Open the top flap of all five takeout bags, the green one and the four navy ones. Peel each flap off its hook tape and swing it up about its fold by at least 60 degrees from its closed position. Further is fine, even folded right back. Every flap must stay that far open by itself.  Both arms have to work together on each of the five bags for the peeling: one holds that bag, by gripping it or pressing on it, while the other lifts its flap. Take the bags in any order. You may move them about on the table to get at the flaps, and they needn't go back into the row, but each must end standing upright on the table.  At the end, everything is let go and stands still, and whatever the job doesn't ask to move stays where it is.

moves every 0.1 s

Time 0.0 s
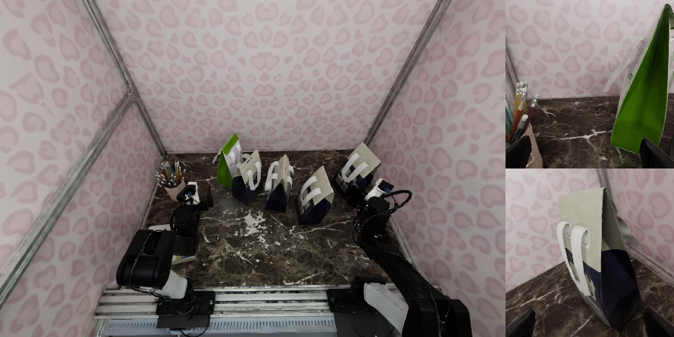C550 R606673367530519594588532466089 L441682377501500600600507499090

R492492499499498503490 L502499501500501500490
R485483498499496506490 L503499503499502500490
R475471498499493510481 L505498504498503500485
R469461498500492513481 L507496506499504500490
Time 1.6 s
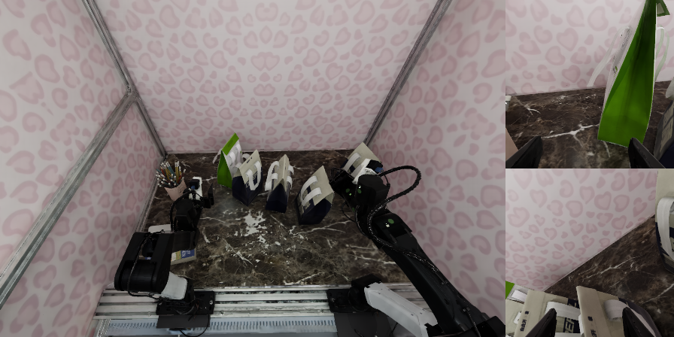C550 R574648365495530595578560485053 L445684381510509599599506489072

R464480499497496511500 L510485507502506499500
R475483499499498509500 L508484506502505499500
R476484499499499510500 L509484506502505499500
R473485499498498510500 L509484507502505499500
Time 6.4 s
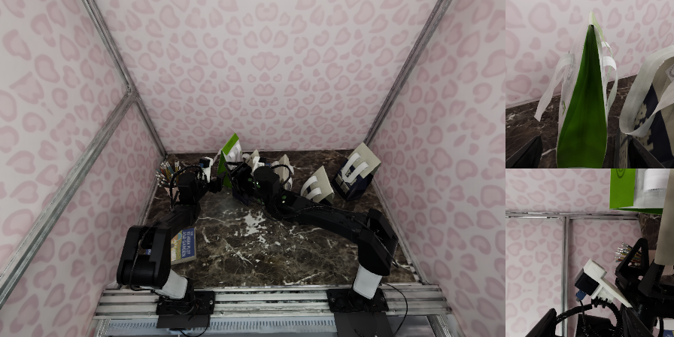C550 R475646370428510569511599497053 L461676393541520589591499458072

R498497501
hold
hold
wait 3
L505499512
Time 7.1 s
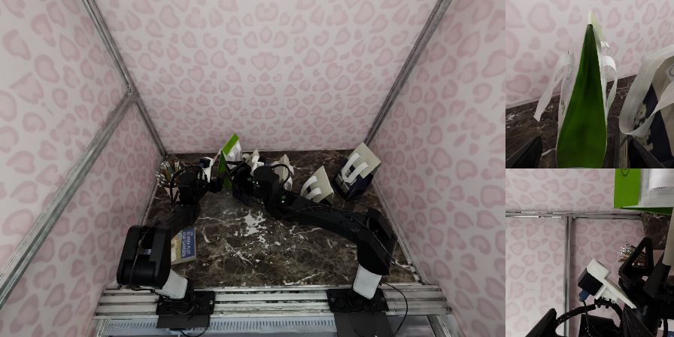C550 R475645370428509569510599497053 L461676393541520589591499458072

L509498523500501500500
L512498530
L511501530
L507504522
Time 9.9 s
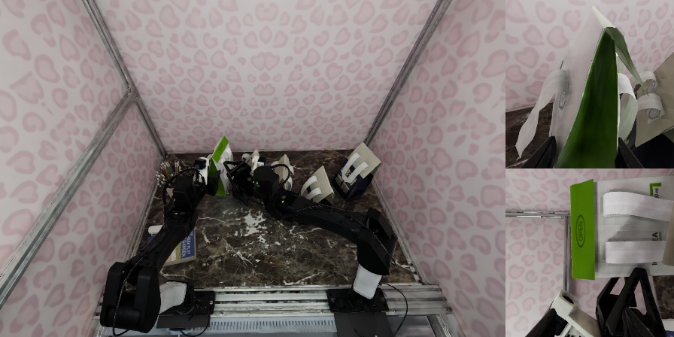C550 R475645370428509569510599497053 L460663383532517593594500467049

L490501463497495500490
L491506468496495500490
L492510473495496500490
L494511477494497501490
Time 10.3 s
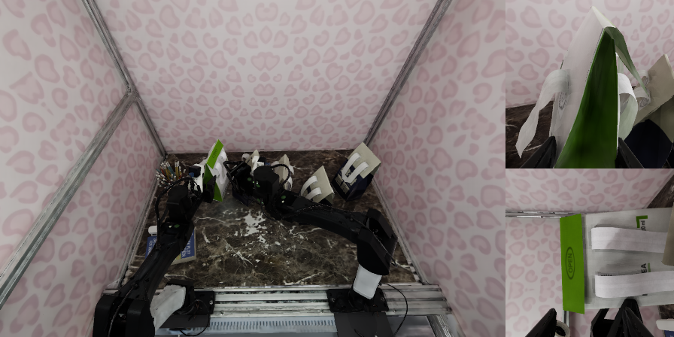C550 R475645370428509569510599497053 L456660373527516595596501472049

L496511483495498501490
L497511485495498500490
L498511486496498500490
L498510485496499500490
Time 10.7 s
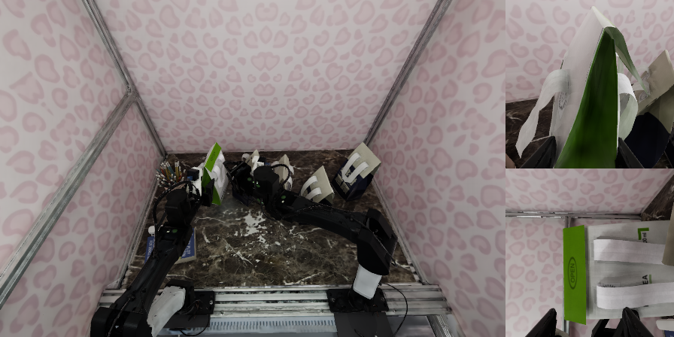C550 R475645370428509569510599497053 L455660369525517595597500475049

L498507485497499500490
L497507485497499500490
L497508486497499500490
L498509489496499500490
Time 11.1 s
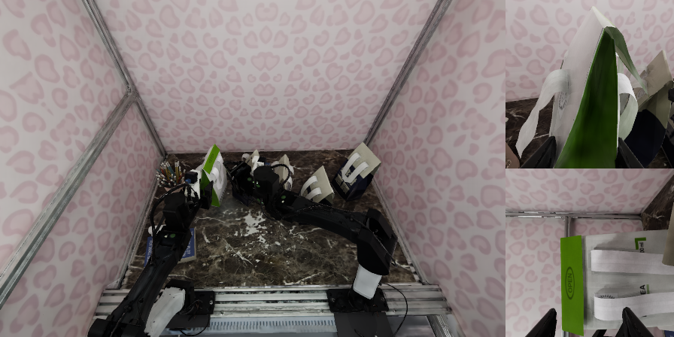C550 R475645370428509569510599497053 L455659366524517596597500476049

L499510492496499500490
L500509494496500500490
L500508494497500501490
L501507494
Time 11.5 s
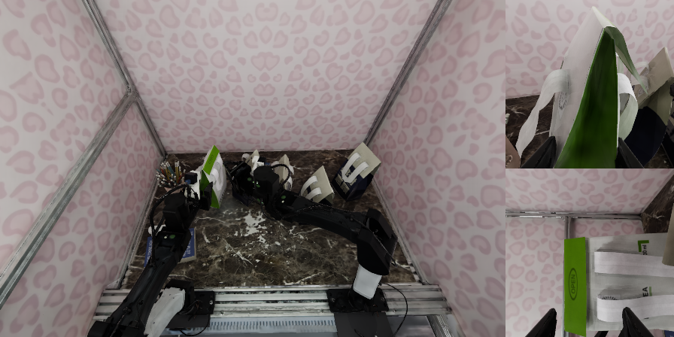C550 R475645370428509569510599497053 L454660366523518596597500476049

L501506494
L501506495
L500505497
L500504499
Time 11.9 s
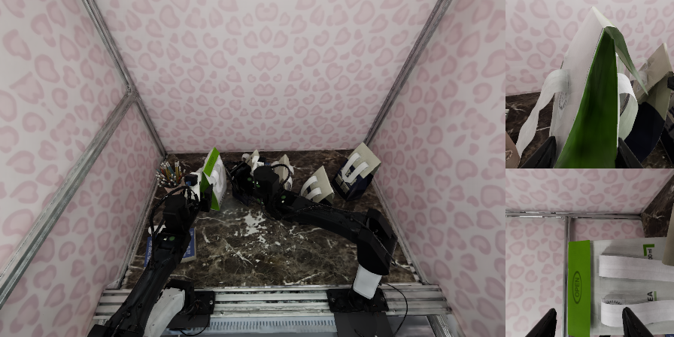C550 R475645370428509569510599497053 L454661365523519595597500476049

L500502500
hold
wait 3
R490504501
R480508503
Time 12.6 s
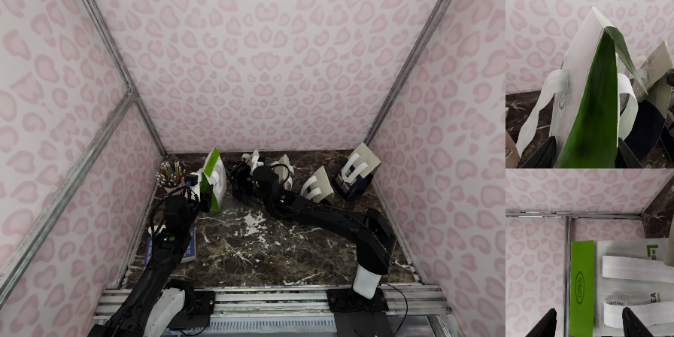C550 R474645370428509569510599497053 L454662364523520595597500476049

R471507504
R468505503
R471499503
R475495504
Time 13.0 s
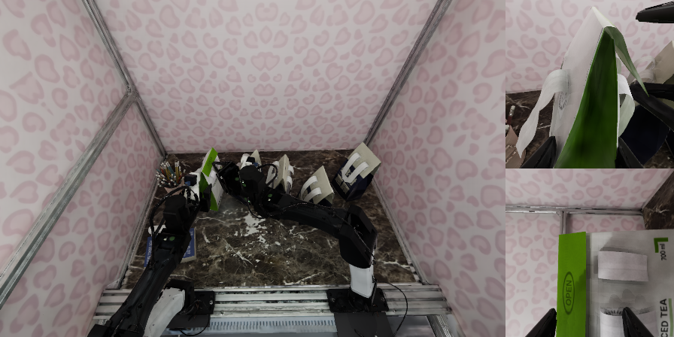C550 R464648372427511568511599497053 L452662365519520596598501481049

R481492502 L504499499
R485490500 L509500498500505499490
R490485499 L513500497500508499490
R491479498 L515501497500509499490
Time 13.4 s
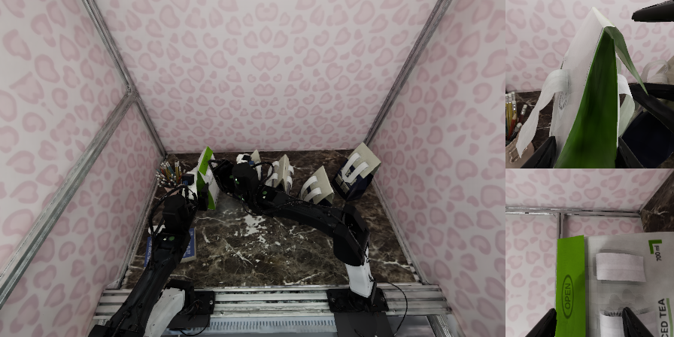C550 R461647374429514569514599495053 L450661365514519597599501485049

R493474498501500504500 L515501497499509499490
R494470497502499505500 L515504496498509499490
R498468496502499505500 L516506496497509500490
R500464494503498507500 L515507496497509500490
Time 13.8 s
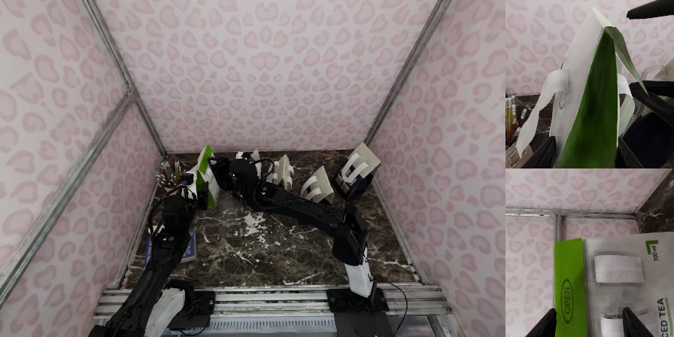C550 R461645374431518570518598493053 L450660366515517597599501485049

R503461493504498508500 L514507496497508500490
R505456493505498509500 L512507497497507500490
R505448492505498510500 L511506497498507500490
R504440492506498512500 L510503497499506500490
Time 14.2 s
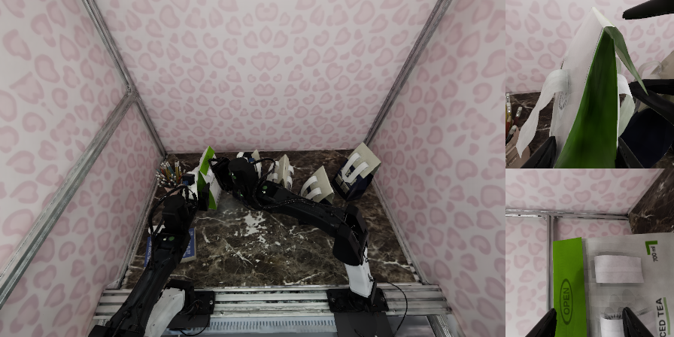C550 R462647374432522570522597490053 L451661365517519597598500482049

R500433494507497513500 L509503498499505500490
R495427495508497514500 L508503498499504500490
R492422496508497516500 L506506499498503500490
R488428494507497515500 L503510500496501501490
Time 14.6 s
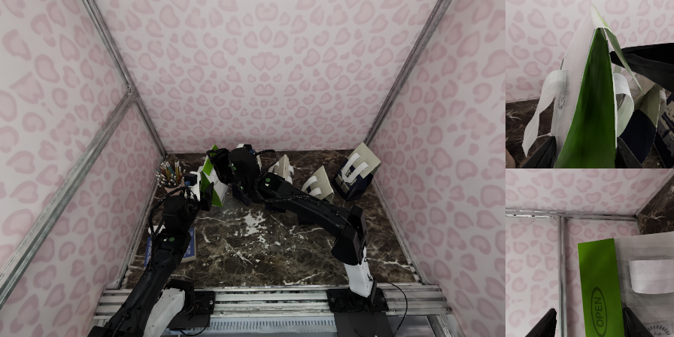C550 R462636374432522570522597491053 L456657364526514596597499474049

R496452493506500512500 L491515510495495502490
R505458492507503513500 L491521518493495503490
R512463490508504515500 L491522531495496504490
R517466486508504515500 L488523542495495504490
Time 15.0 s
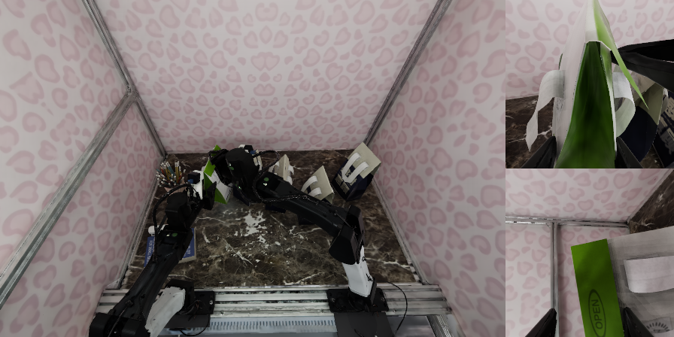C550 R464639376436525573525596489053 L458661367529517594596497471048

R515456482508502517500 L483512540499492503490
R517451481509502518500 L475500543504488502490
R518453481509502518500 L471491547507486502490
R517464483507502515500 L465484546509483502490
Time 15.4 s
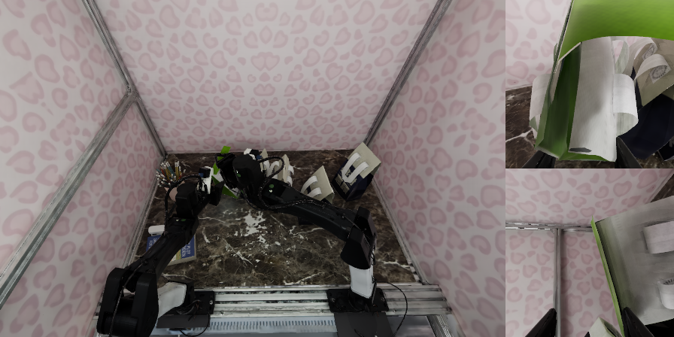C550 R469640374439522576522597490053 L464672376539526588592496461048

R518471484506503514500 L461496545508481502490
R520479485505504512500 L459503542509480502490
R520487491503505509500 L459492538512480502490
R522494494502507507500 L458494531511479502490
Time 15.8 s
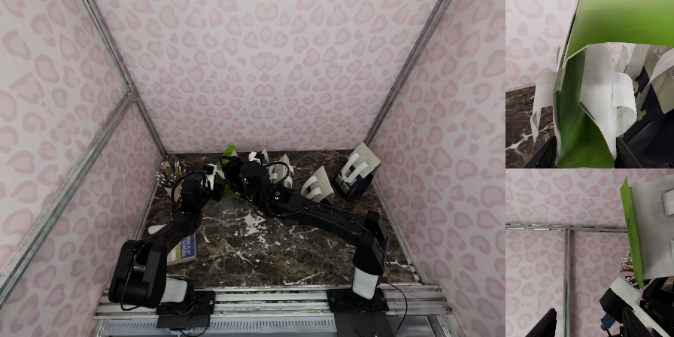C550 R473638369439514578515599494053 L465678384543525587590496457047

R524497494502507506500 L455502524508477502490
R528501492502508506500 L454502521506477502490
R529499491502508506500 L454501517505476502490
R528497492502509507500 L453501516503476502490
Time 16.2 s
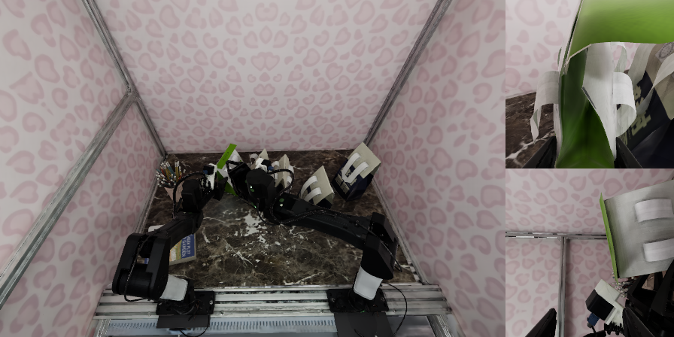C550 R479643368443515581516599493053 L466678386543521588590497456047

R527496492502508507500 L453501516502476502490
R526497492502508507500 L454501516502476502540
R526498493502508506500 L454501516502476502540
R525498493502508506500 L457500512502478502529
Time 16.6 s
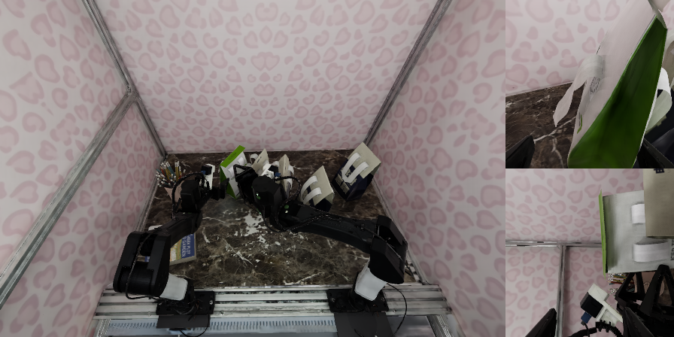C550 R484646367448514584515599493053 L462679387539522589592497460085

R524498493502508506500 L465495506503481502500
R523498493502507506500 L472492497503485501500
R523499493502507505500 L475491489503487501500
R522498493502506505500 L474486479504487501500
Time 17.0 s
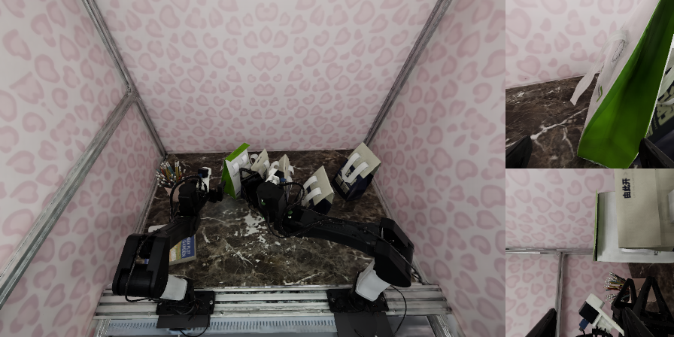C550 R490650365453513587514599493053 L457682385533524591594498467088

R521498493502506505500 L473483472505488501500
R519497493501505505500 L491484475504495501500
R517497494501505505500 L509487481502502501500
R514496494501504505500 L516492489501504501500
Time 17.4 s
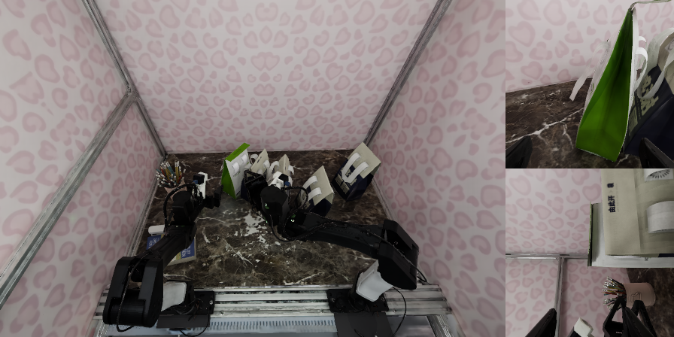C550 R494651365456512589513599493053 L458678377536519591593498463088

R513497494501504505500 L524495491500506501500
R513497494501503505500 L526494492500507502500
R513497495501503504500 L526491494501506502500
R511495495501503504500 L514490498502502502500
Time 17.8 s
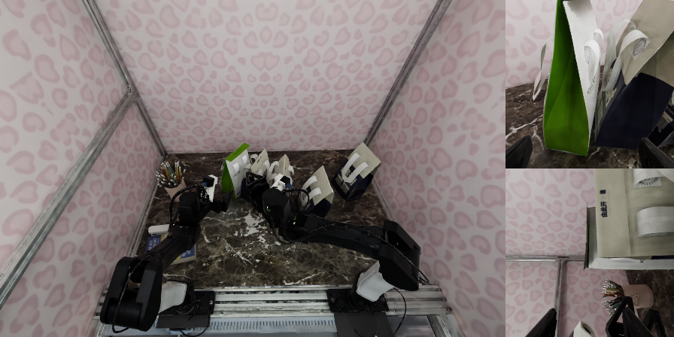C550 R495653364458512590513599493053 L468679373549522585587496451088

R510494496501503504500 L510486500503500502500
R510495496501502504500 L507484502504499501500
R510496495501502504500 L508483503504499501500
R510496495501502504500 L507482504505499501500
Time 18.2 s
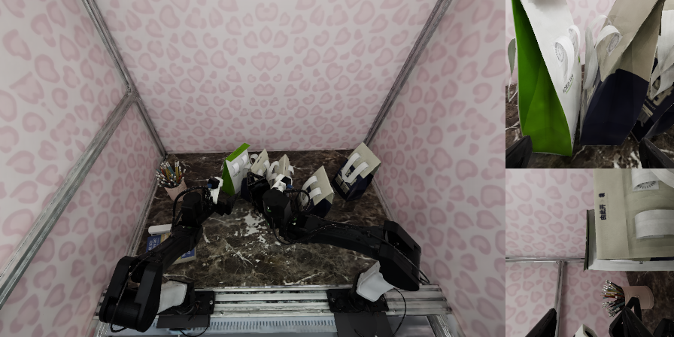C550 R496653364459511590512599493053 L474680370557522579582495443088

R509495495501502504500 L504481506505497502500
R509494496501502504500 L503482507505497502500
R509494495501502504500 L502482508505496502500
R509494495500502504500 L501483508505496501500
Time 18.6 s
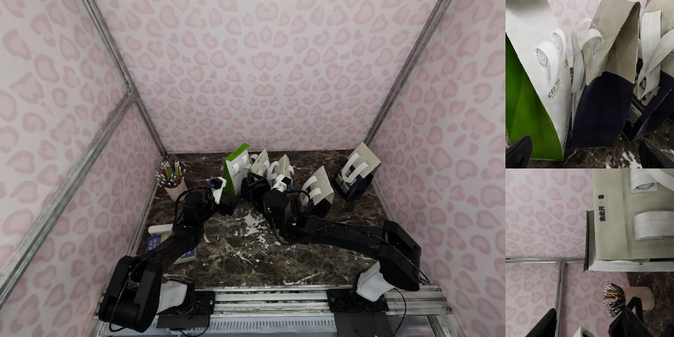C550 R497653364459511591512599493053 L477679369561522576579496439088

R509495495500502503500 L502484508504496501500
R507495496500501503500 L499484509504495501500
R504498498 L496485510504493501500
L494486511504492502500
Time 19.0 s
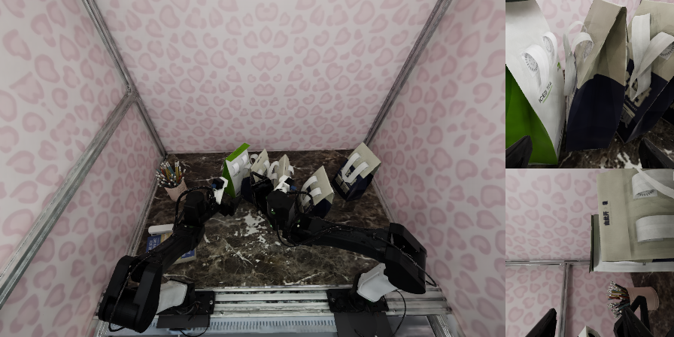C550 R499651363460509591509599494053 L479678368563521575577496436088

R499503500 L493487511504492502500
R499502500 L493487511504492502500
R499502500 L492487512504492501500
R499502500 L492488511503492501500
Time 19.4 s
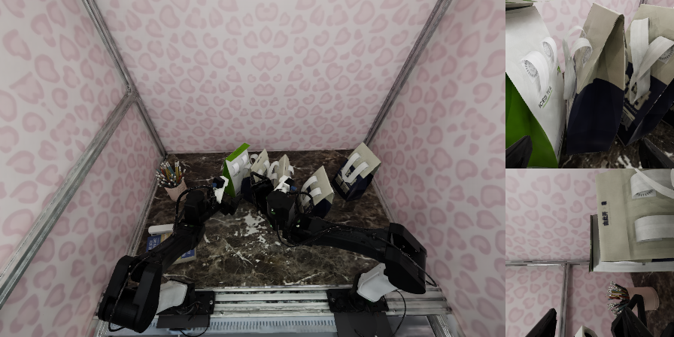C550 R499651363460509591508599493053 L480677369563520575577497436088

R499502500 L491492509502492501500
L492496507501493501500
L494499504501495501500
L496499502501497501500
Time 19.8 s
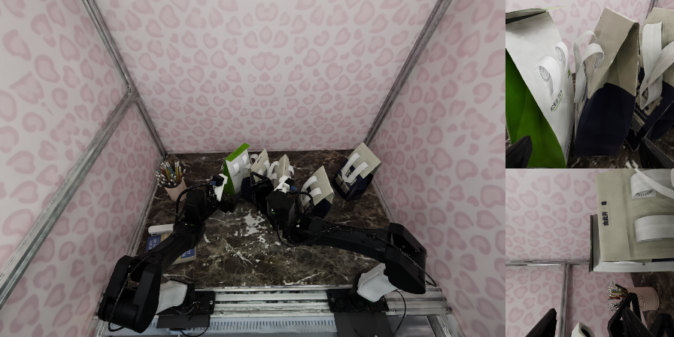C550 R499651363460509591508599493053 L478675371558520579581499441088

L498498501
L499498500
hold
hold
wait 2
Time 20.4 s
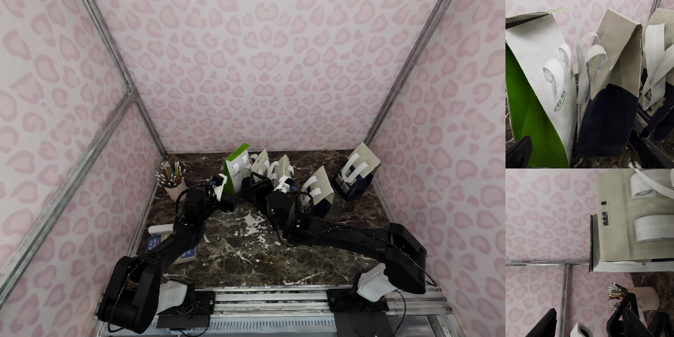C550 R499651363460509591508599493053 L477675371557520580581500442088

R495496504500497500500 L496500503500501500490
R491492507500494500500 L492500506500501500490
R483485516500489500500 L485500511500503500486
R477480523500485500500 L479501515499503500492
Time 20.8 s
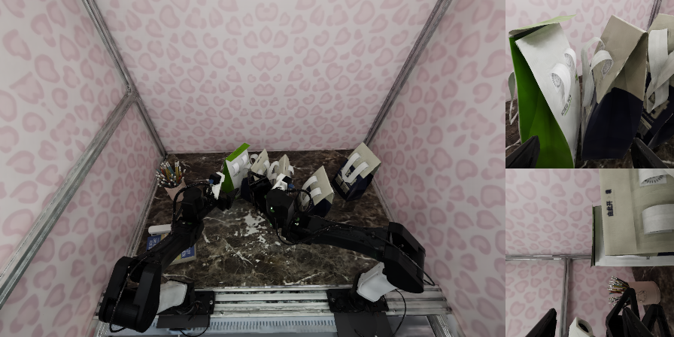C550 R495649364454509588508600494053 L474673373557518580581500442074

R483483520500488499500 L485505512498504500495
R483489518500487498500 L489507509498505500500
R483494516500486497500 L491507507497506499500
R481494518500486497500 L488507509497505499500
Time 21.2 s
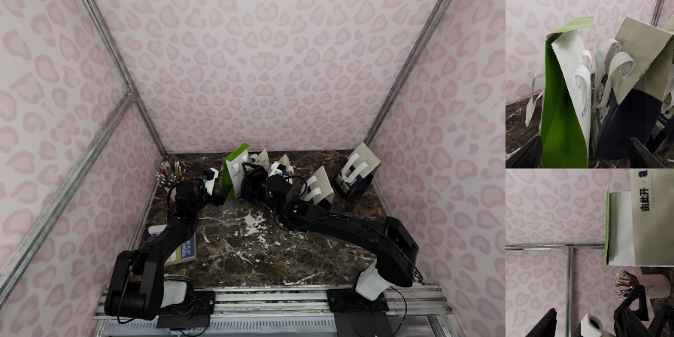C550 R491646370444509582508600495053 L469673377559518579580500440072

R487495514500489498500 L491506507498504499500
R490495512501491498500 L494507505498505500500
R491494510501491499500 L495507504498504500500
R491493512501492499500 L493506506498503500500
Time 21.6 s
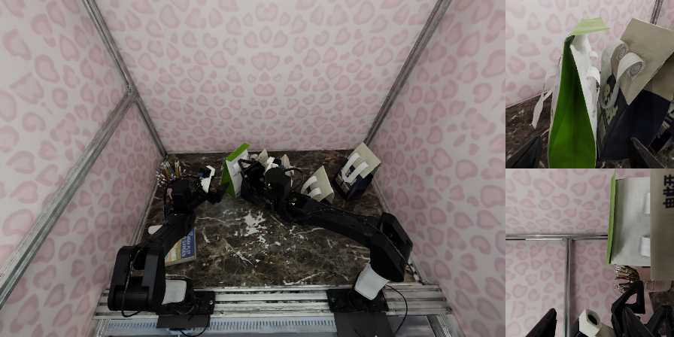C550 R488646373437510577509599495053 L466673379561518578579500438072

R493493513501493499500 L493507505498503500500
R494493512501494499500 L494508505497503500500
R494493511501494499500 L494509505497503499500
R494494512501495499500 L494508505497503499500
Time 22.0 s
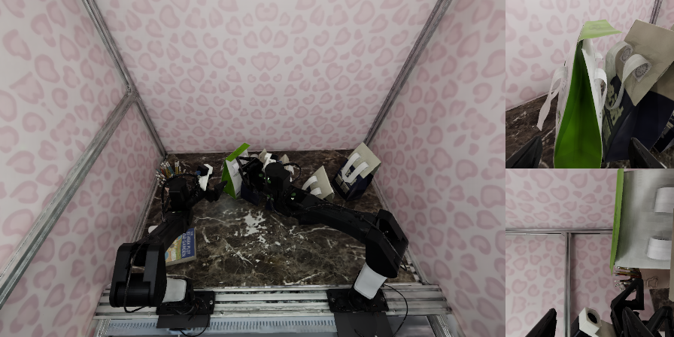C550 R485645376433510573509599495053 L465672380562518577578500437072

R496494510501496499500 L495508504497502499500
R498495508 L497507502497502500500
R500495506 L498508501497502500500
R501494506 L498509501497501500500
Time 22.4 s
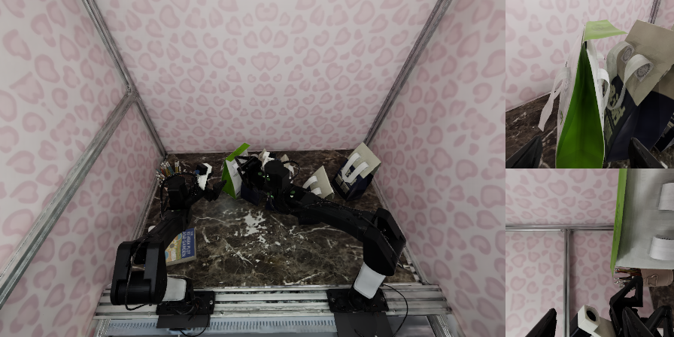C550 R484646376431511572510599495053 L464672381563518576577500436072

R502494506 L498509501497501499500
R502493507 L498509501497501499500
R502494506 L498508501
R501497504 L499504500
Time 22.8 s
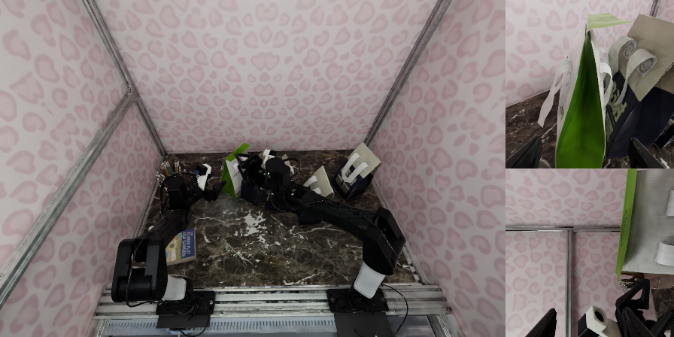C550 R485644378431510572510599496053 L463674381563519575577499436072

hold
R499502500
hold
hold
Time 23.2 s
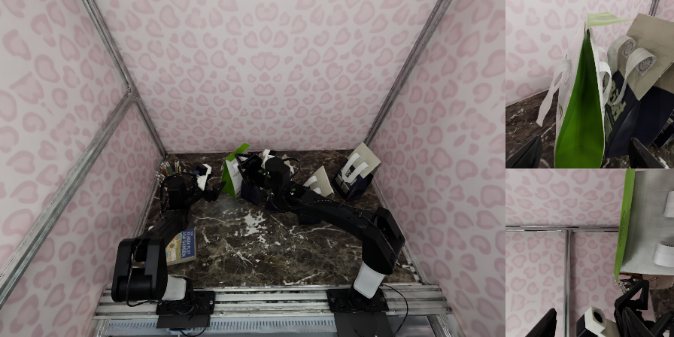C550 R485644378431510571511599496053 L463674381564519575576498435072

hold
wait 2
L507501510
L514502520
L519502528
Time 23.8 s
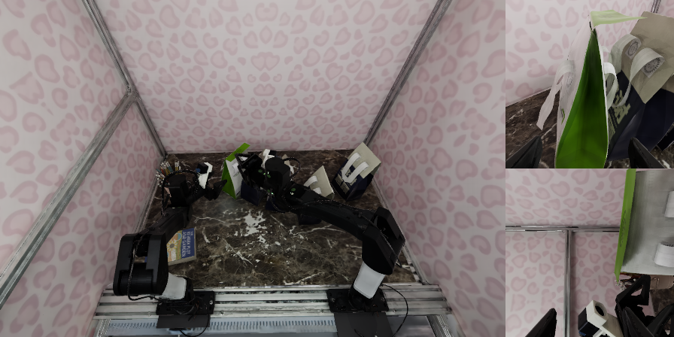C550 R485644378431510571511599496053 L465675385564520574576498435072

L522502529501498500500
L517500522502497500500
L511500517503497500500
L505500511503497500500
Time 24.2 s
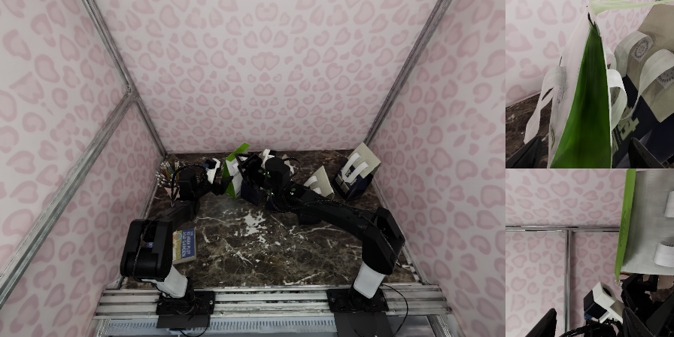C550 R485644378431510571511599496053 L470678390564522574576497435072

L504499508503497500500
L504497505503498499500
L504495503503499499500
L503496503503499499490
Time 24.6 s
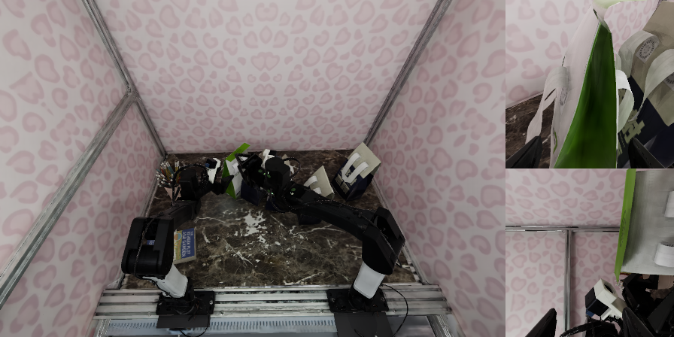C550 R485644378431510571511599496053 L470678392563521575577498436072

L503497502502499500490
L503497502502499500481
L503498502501499500481
L502499501501499500481
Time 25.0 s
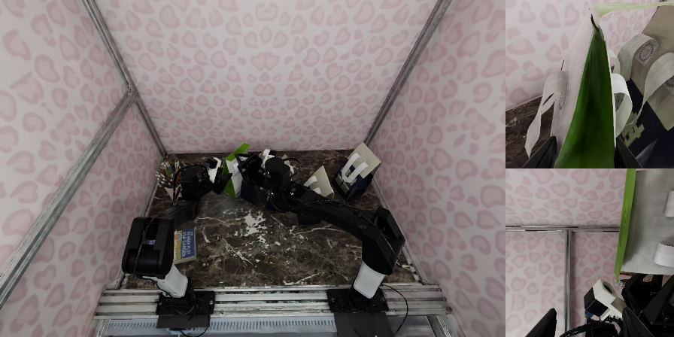C550 R485644378431510571511599496053 L471678392563520575577498436048

L501499501501499500481
L500499501501500500490
L500500500501500500490
L500490499500500500490
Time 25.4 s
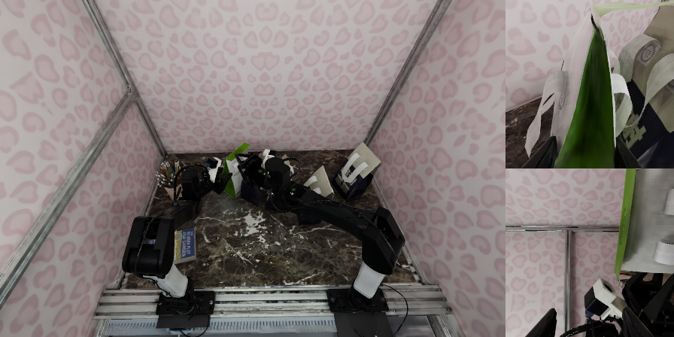C550 R485644378431510571511599496053 L471678392562520576578499437048

L500480498
L497467490500494500490
L494456482501489500490
L491459472501483500490
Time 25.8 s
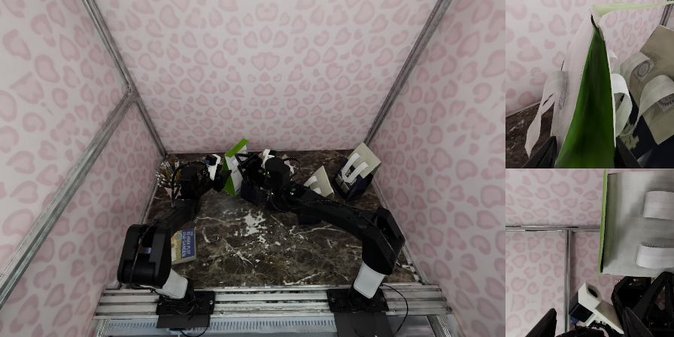C550 R485644378431510571511599496053 L471668390558518580581500441048

L488474469500480500490
L486499475496482500490
L485513480493483500490
L484514484493484500490
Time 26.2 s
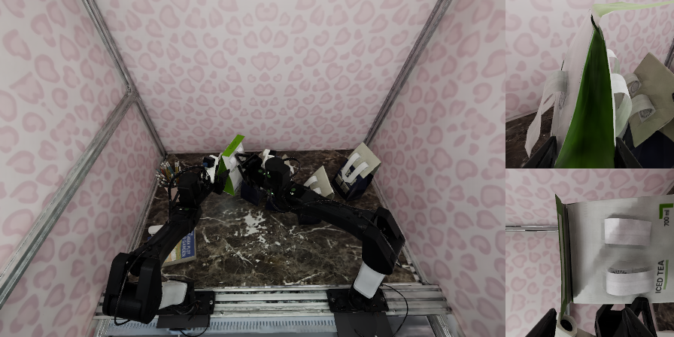C550 R485644378431510571511599496053 L469662383545516588589501454048

L486509482494486500490
L488502483497488500490
L489501485498489500490
L491506489497492501490
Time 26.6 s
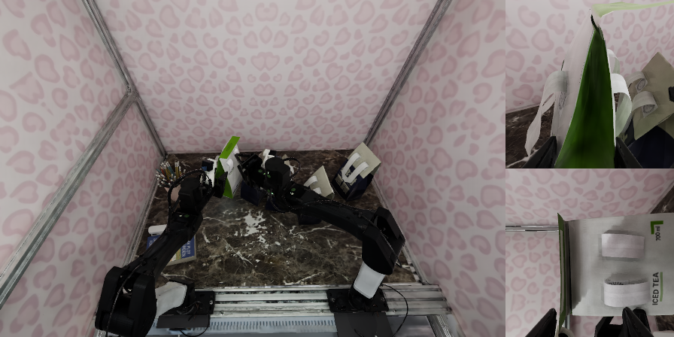C550 R485644378431510571511599496053 L467661379537517592593500463048

L492508490496492501490
L492507489497493501490
L493505486497493500490
L492504486498493500490
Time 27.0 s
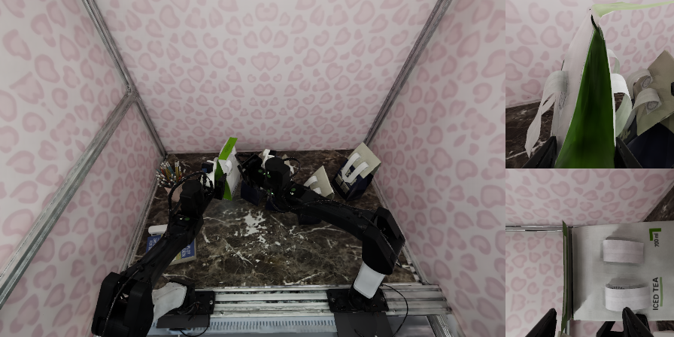C550 R485644378431510571511599496053 L466661377531518593595500469047

L493504490498495500490
L494507493498496501490
L495508495497498501490
L497508494497499501490
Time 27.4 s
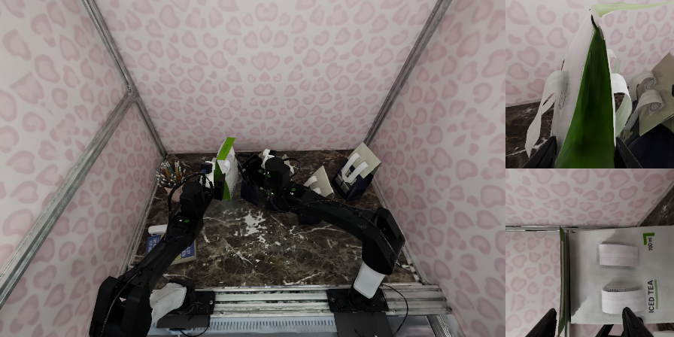C550 R485644378431510571511599496053 L465661376527518595596500473047

L498508494
L498507494
L498505495
L499503497
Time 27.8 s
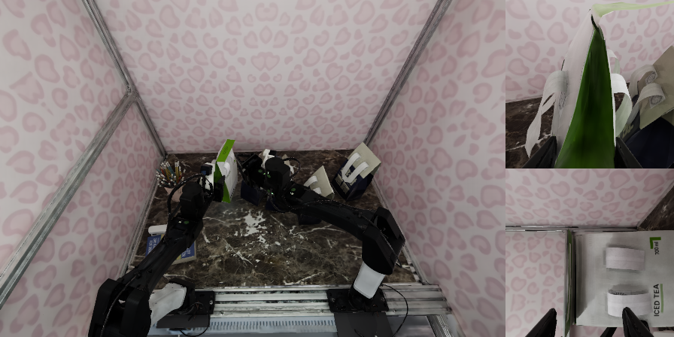C550 R485644378431510571511599496053 L465662375527520594596500473047

hold
hold
hold
hold
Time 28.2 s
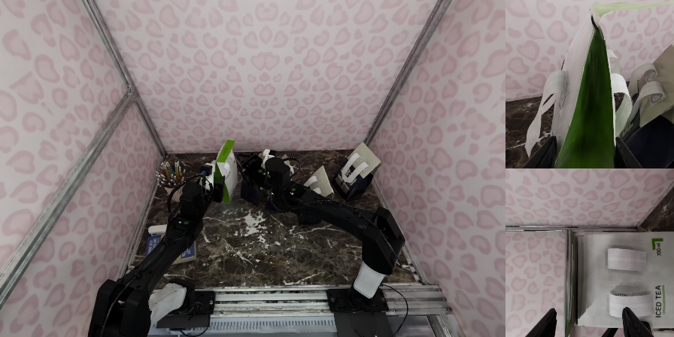C550 R485644378431510571511599496053 L465662375527520594596500473047

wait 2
R491504503500501500500
R482507506500502500500
R474507510500503500500
R469510511499504499500
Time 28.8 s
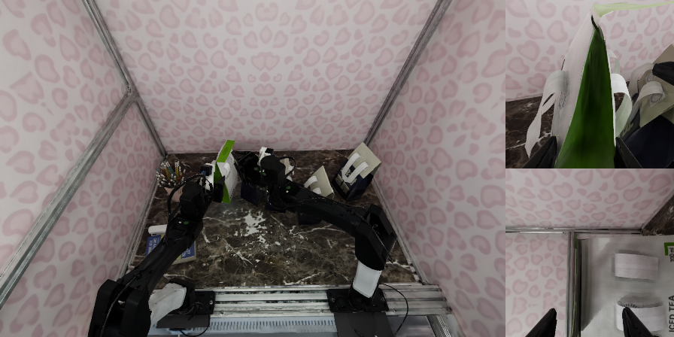C550 R480644381432508573509600497053 L465663375527520594596500473047

R469508508499503499500
R472506507499503499500
R481506506498503498500
R487507504497502496500
